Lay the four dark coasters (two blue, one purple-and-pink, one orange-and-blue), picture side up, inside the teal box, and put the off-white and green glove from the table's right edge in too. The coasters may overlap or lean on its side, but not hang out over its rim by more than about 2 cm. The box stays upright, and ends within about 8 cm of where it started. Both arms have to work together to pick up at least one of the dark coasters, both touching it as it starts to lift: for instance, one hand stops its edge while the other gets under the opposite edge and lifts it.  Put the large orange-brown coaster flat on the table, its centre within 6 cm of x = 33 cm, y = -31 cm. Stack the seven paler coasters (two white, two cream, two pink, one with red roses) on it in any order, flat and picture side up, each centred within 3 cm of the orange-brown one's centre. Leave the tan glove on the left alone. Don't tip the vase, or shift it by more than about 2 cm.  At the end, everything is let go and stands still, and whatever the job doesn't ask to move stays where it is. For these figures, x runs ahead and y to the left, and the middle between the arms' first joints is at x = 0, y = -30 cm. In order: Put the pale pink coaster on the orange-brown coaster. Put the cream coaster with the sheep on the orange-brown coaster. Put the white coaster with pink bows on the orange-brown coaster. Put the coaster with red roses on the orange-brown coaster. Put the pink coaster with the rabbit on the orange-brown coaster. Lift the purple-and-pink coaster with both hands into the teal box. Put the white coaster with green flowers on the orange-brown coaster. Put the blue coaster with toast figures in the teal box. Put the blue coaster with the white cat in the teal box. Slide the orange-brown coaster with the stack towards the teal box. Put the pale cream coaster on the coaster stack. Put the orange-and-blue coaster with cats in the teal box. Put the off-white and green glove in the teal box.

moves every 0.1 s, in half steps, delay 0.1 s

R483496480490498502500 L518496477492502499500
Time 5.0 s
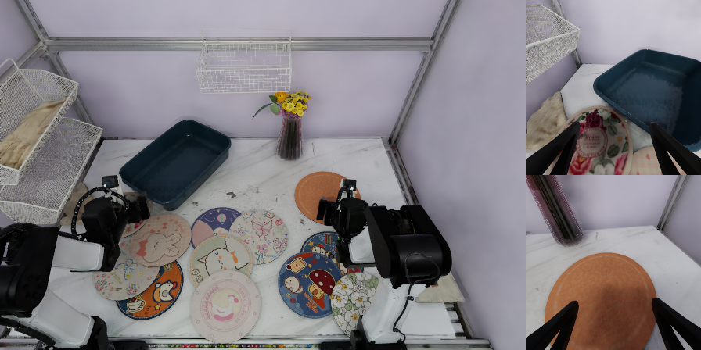C550 R557689391508540591600502491093 L399677388489532594599503510093

R466490458482496505500 L537490455485502496500
R465488456482496505500 L539488451485502496500
R459492445476496507489 L539498441479502495485
R463514436466498507489 L537524430469498495485
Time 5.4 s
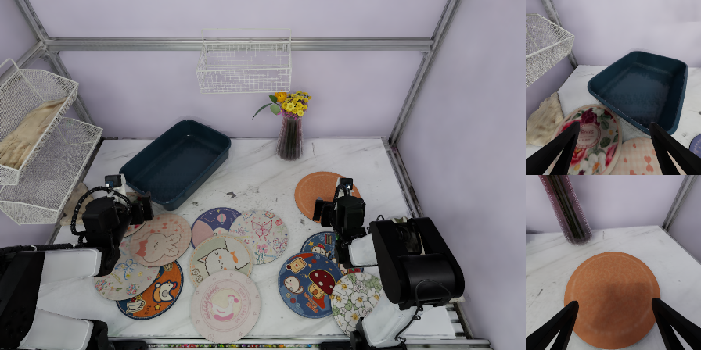C550 R551684387503544590600504495088 L405672383493534594600502506086

R456522423459498507494 L547532416463500496492
R467522435466500504500 L532530431469498497500
R470526433465502505489 L527534430467496498484
R469524431462502505489 L529540426464494498484
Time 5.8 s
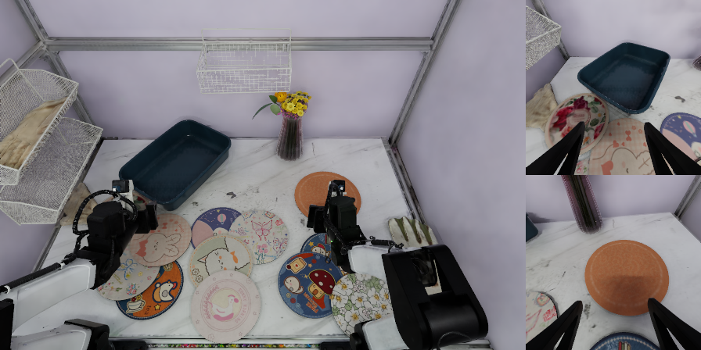C550 R544685378498557582600506498077 L413672373497545589600500503071

R459514427463500506494 L542530420466498497492
R469502446472502505500 L527518437473494497500
R471504445472502505489 L522514441474492498484
R471508437468502503489 L527512437474492498484
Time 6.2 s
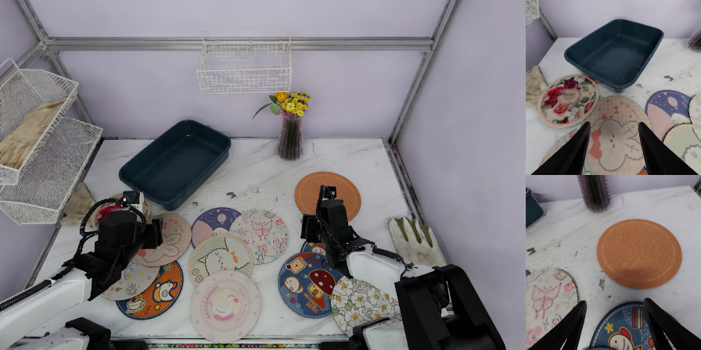C550 R537686369493568573600510500067 L421676363501558582600499500055

R460504428465500505494 L539510427473496497492
R471500445473502504500 L523504442481492497500
R473502443472504505489 L519508443479490498484
R470506436469502505489 L523512438477490499484
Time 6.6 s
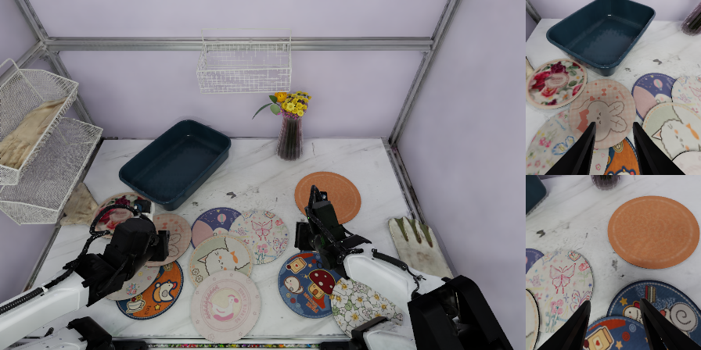C550 R530686361489577563599513501057 L429678353504566575600497497040

R457502428467500506494 L536510429474494498491
R468496444475500506500 L520506445480492499500
R469498441473502507489 L516512445480488499484
R465500436470502506489 L519518440478490500485
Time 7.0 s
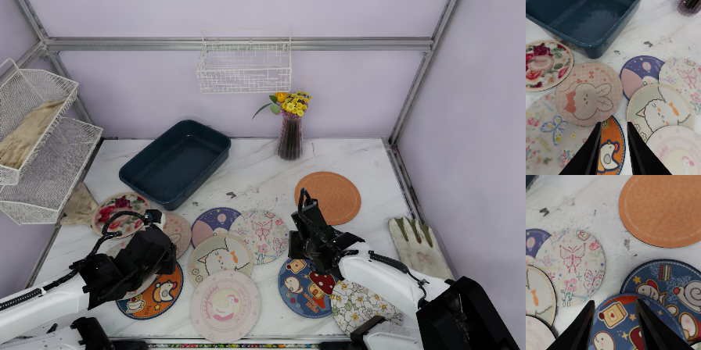C550 R524687352486584552599515502046 L436679344508574567600494496024

R452498428467498508494 L532518431476492500492
R464498442473500507500 L521510449483490500500
R468502440472500505489 L517512451483490500484
R464508435468500503489 L521518446482490498485
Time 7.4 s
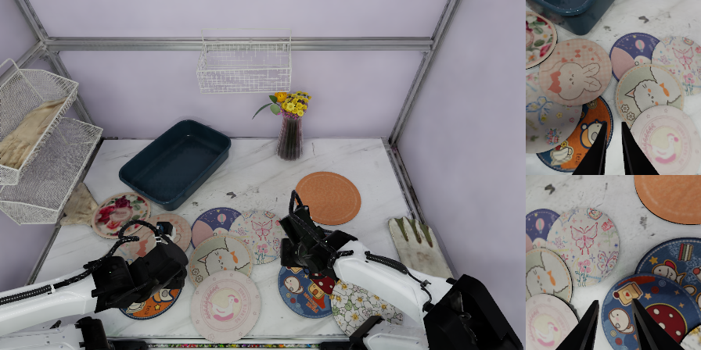C550 R516687344481589541598519503036 L443683334509581558600492495004

R453508426465496505494 L533524436477494499500
R466504441472500505500 L526516450482494498500
R468506440470500506500 L525524451481494497500
R464508435467500506500 L528532449478494496500
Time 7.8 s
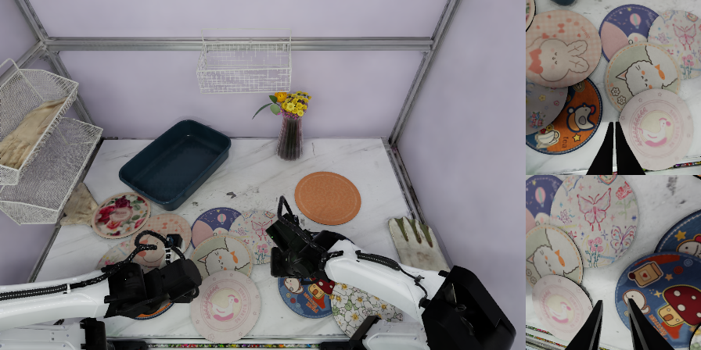C550 R509688335477593528597523503030 L449687325511586550599491495000

R456508430466498504500 L533540443476498497500
R464504442471498503500 L528532453479496495500
R472504449473500504500 L521514474488494494500
R478506454478502503500 L509502489494494495500
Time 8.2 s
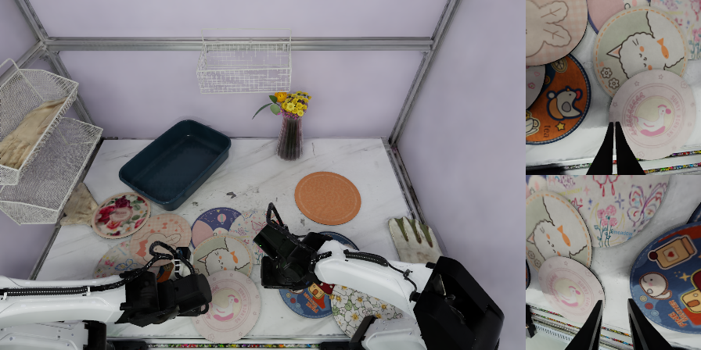C550 R503690327474595515597526502030 L454693318512591540599489495000

R476506456480500502500 L502498496
R480506460481500501500 L498496497
R484502470483500500500 L498496497
R487500475486500500500 L496496498
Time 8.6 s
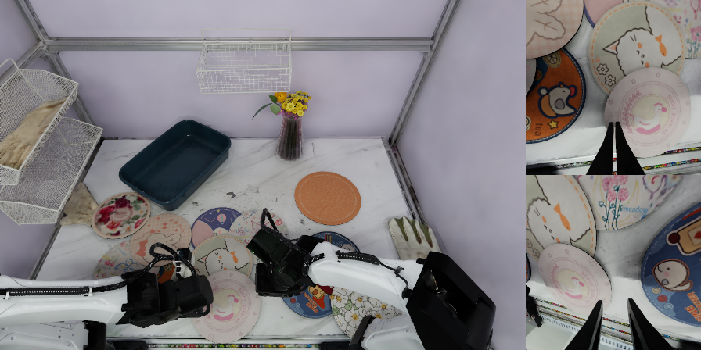C550 R499692322473596507596527501030 L455693318513591540599487497000

R488500476487500502500 L496496498
R490500475488500501500 L496498498
R490502475487500499500 L496500498
R490502478490498500500 L496500498
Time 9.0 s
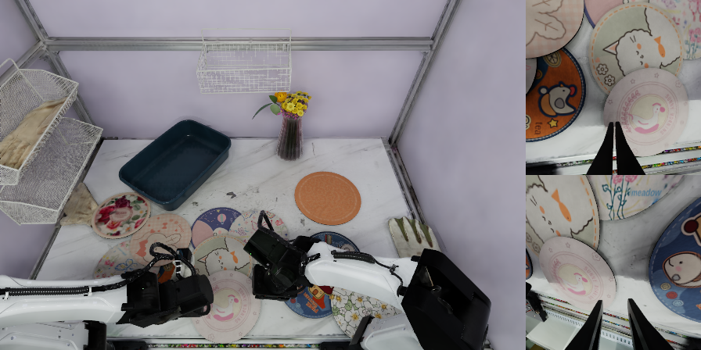C550 R498692320471596503596529500030 L455692317513591540599487498000

R493500483492500499500
R495496489
R497496492
R498496494
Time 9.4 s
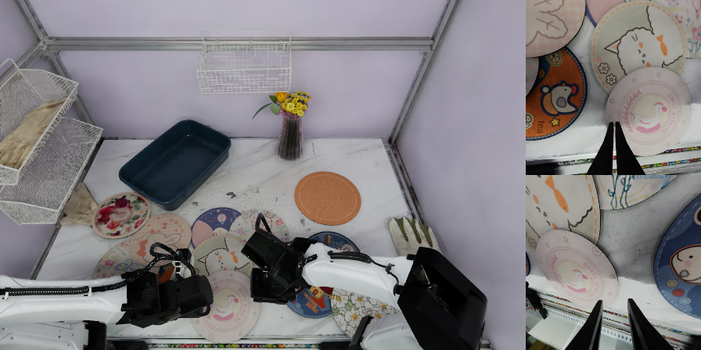C550 R497693318471596501596529500030 L454692317512591539599488498000

R498496494
R498496494
R501496494
R503500493
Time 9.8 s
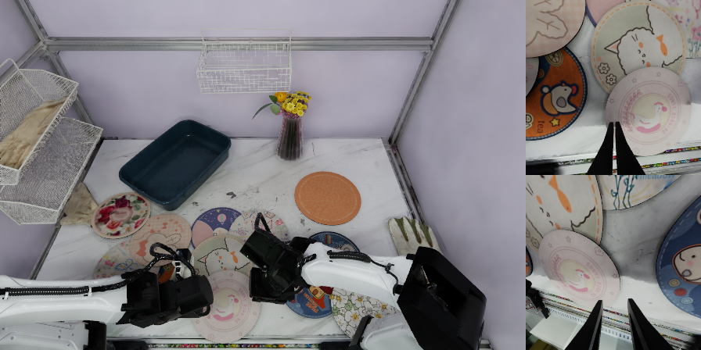C550 R496692318471596501596529500030 L454692317512591539599488498000

R505500494
R505502497
hold
hold
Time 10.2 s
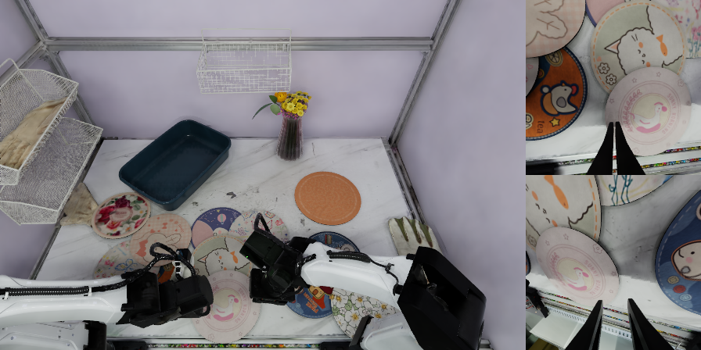C550 R497692317472596500596528499030 L455692317512591539599488498000

hold
R500518500 L500518500
R500534500 L502534499
R502538499 L499538498
R505538497 L492540499
R503532498 L492532499
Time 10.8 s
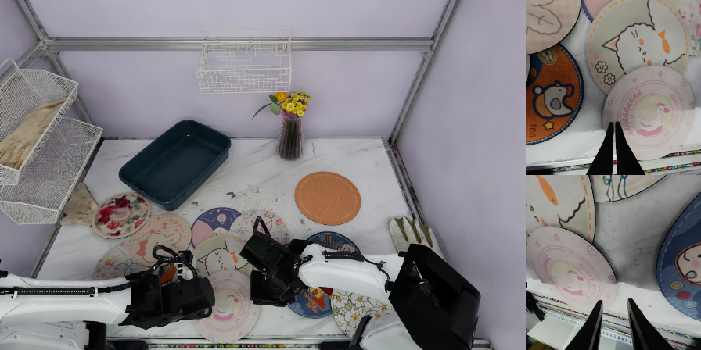C550 R497696317473596499596527499030 L455696317512591539599488497000

R502528499 L492530499
R502526499 L490530500
R500522500 L490530500
R500522500 L490530500
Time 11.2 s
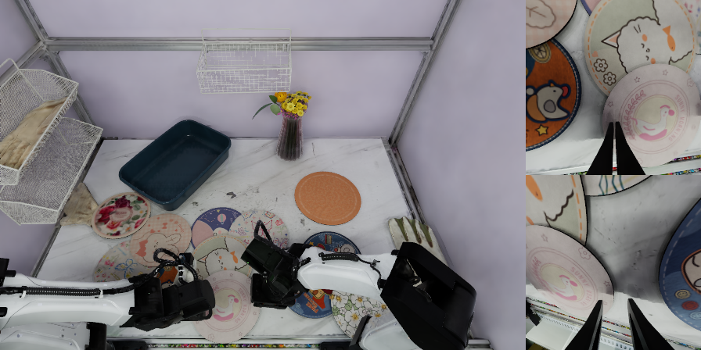C550 R497699317472596499596528499030 L456698317513591539599487497000

R502522499 L489530498
R505524497 L489530498
R505522497 L489528498
R503522498 L487528499
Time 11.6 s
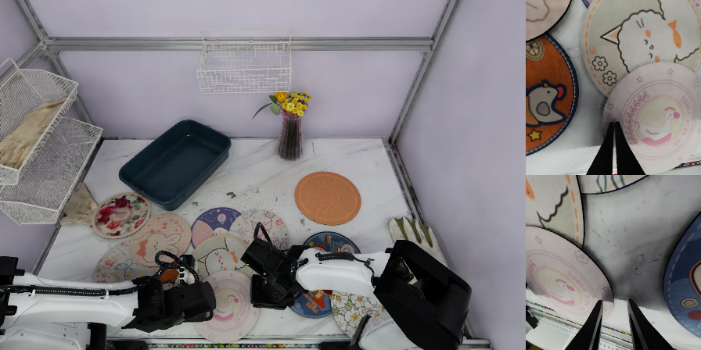C550 R497701317472596500596528499030 L456701317513591539599487497000

R503516498 L487522499
R505516497 L487520499
R508516494 L487520499
R508516494 L487520499
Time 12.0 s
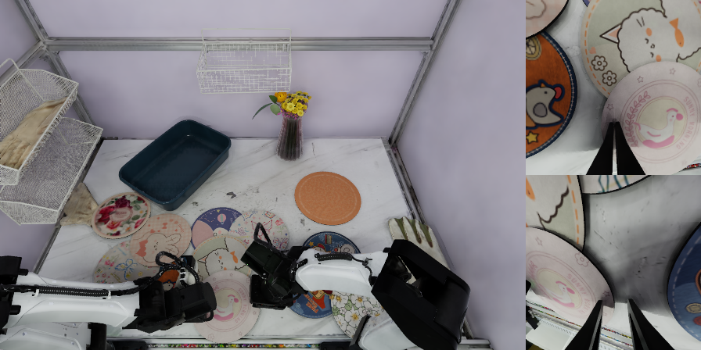C550 R496701318471596500596529499030 L456701317513591540599487497000

R511516495 L487520499
R511516495 L487520499
R511516495 L486520498
R513516494 L488520496
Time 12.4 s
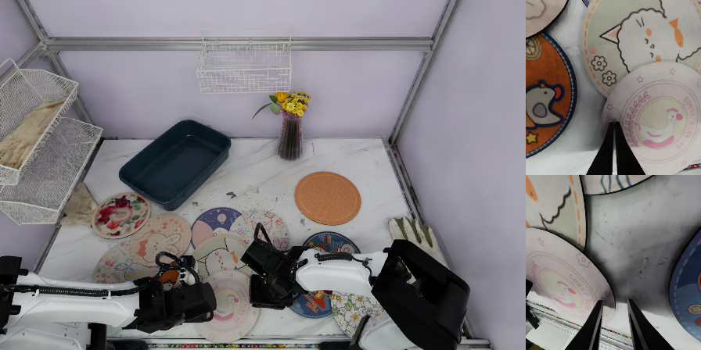C550 R496701318470595500595530500030 L456701317514591540599486497000

R513516494 L486520498
R513516494 L487520499
R513516494 L487520499
R513516494 L488520496
R514516492 L488520496
R505504494 L484518491495500506500
R499492496 L482514488493502507500
R492494496 L482514488493502507500
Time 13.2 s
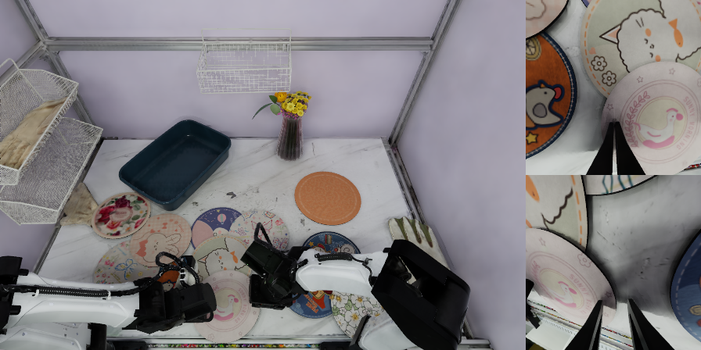C550 R495701318470595500595530499030 L456701317514591540599486497000

R483492497 L482514488493500507500
R478492500 L482514488493500507500
R477492502 L483514490493500507500
R476492504 L483514490493500507500
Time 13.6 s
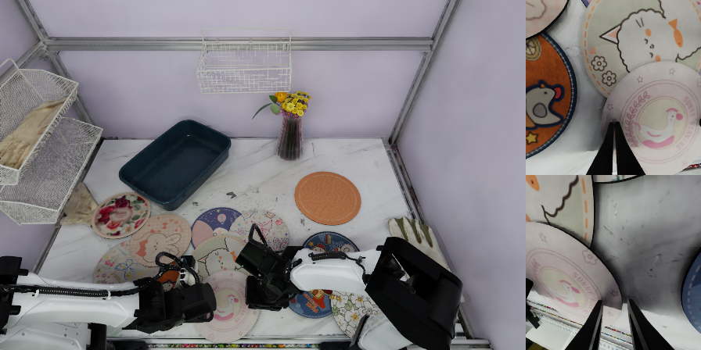C550 R493701317471596498596529500030 L456701317514591540599486497000

R476494504 L483514490493500507500
R472492505502500503500 L483514490493500507500
R463488506502498510500 L483514490493500507500
R460482506503496522500 L483514490493500507500
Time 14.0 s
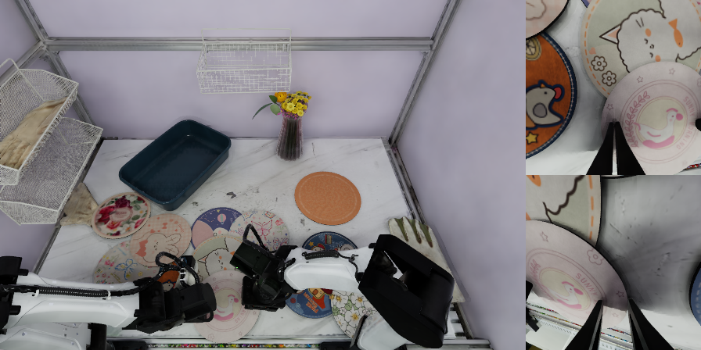C550 R492701317474597498597526499030 L456701317514591540599486497000

R456476506503496532500 L483514490493500507500
R457466505502496545500 L486512490495500506500
R457458505502496555500 L489510491493500505500
R456446504502494562500 L493506493495500503500
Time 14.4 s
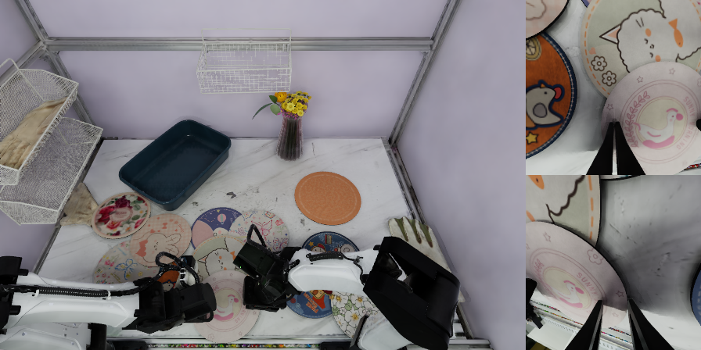C550 R492701316466594499594534497030 L456701317514591540599486497000

R455436505503492564500 L495504493496500501500
R454426508504492565500 L499500496
R454422510507492566500 L502498496496500498500
R452418512510492566500 L504496495
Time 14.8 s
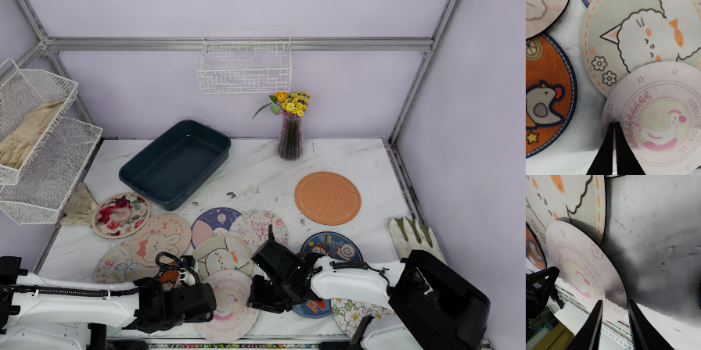C550 R492698315446584497584553495030 L456701317513591540599487497000

R450412513512492570500 L504496495
R448406517515492570500 L504494495
R448398524516496572500 L504494495
R452410522515498563495 L504494495
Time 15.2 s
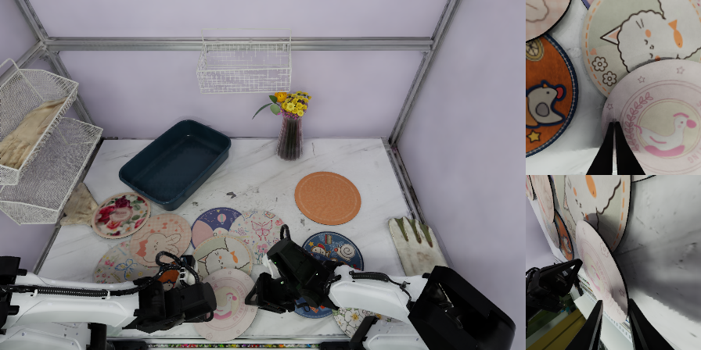C550 R489692316428569498569572495030 L456700317513591540599487497000

R455424516513498557495 L504494495
R455438509511496544493 L504494495
R456446506511494534500 L505496494
R464456508510494525487 L507496495
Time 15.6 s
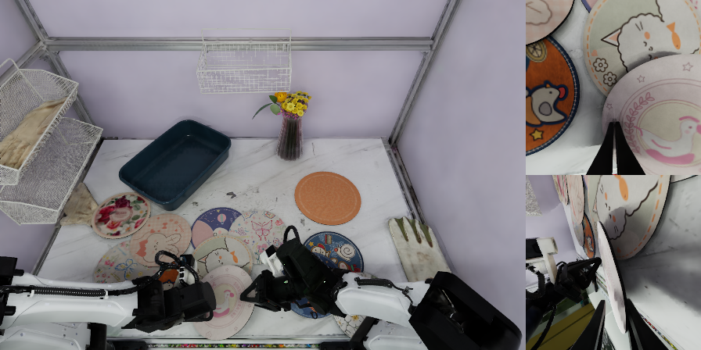C550 R485688317417556500556583495022 L455699317513591540599487497000

R473466507511494519489 L505496494
R483476504508496514483 L507498495
R491484501506496513488 L507498495
R496488498503496508500 L500484497498500497500
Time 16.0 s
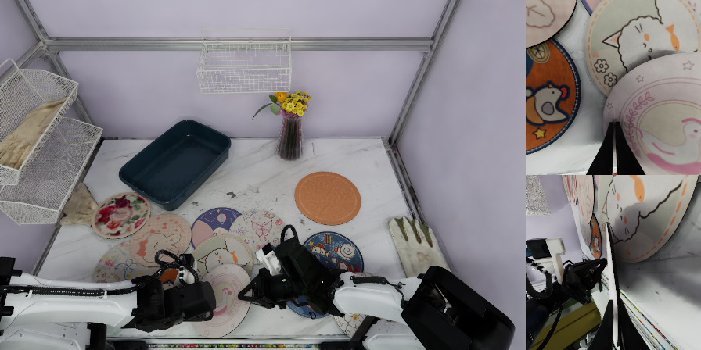C550 R482684317413550500550587498002 L455699318512590541599488497000

R510506493496500498500 L494470499
R514500488492498496500 L473450499
R519496482488498494500 L454438500
R520496479487496495498 L445446502
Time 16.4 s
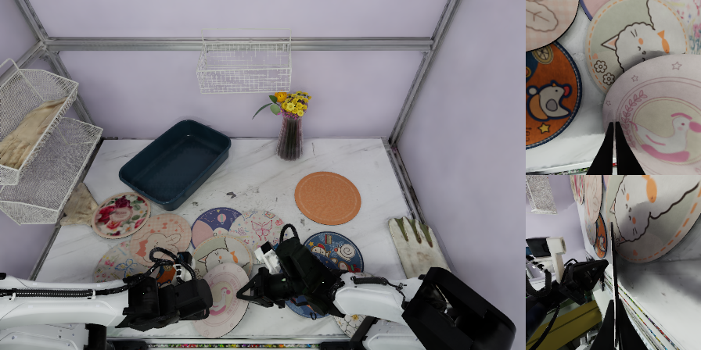C550 R483684316414550499550586498002 L454692317517590541598482498000

R513450494496498505498 L434438497500502510500
R505402511507502517498 L429424496499502513500
R499406516510502518498 L444438497498502511500
R493426515510500515498 L457466498498502511500
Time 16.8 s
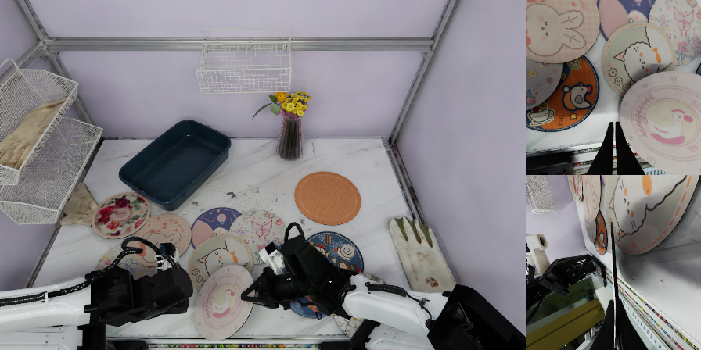C550 R485676316412547500547588497002 L448680318519589542598480498000

R495466506505498507498 L468502493496504515500
R498482504 L477508494496502512500
R495476506505498507498 L483504497497502509500
R493472507506498508498 L487502499499502506500
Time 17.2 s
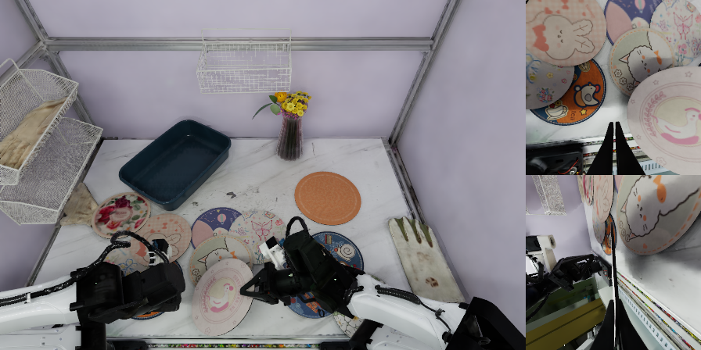C550 R485675316412548499548588496002 L445680317515590541599485497000

R493472507506498508498 L490500500
R495476506507498507498 L496498501
R496484505506498505498
R498490501
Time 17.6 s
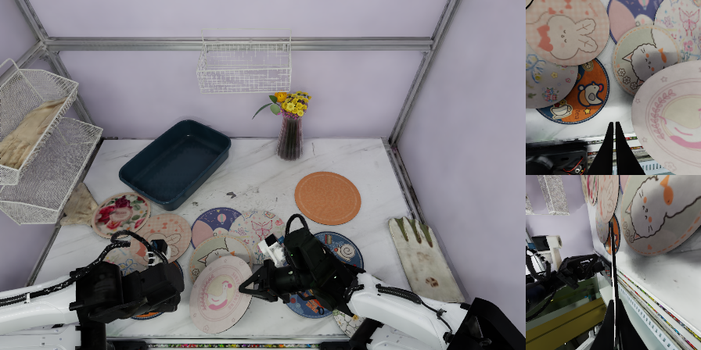C550 R484673317411546499546589497002 L443681317513591540599487496000

R498494501
R498494501
R498496501
hold
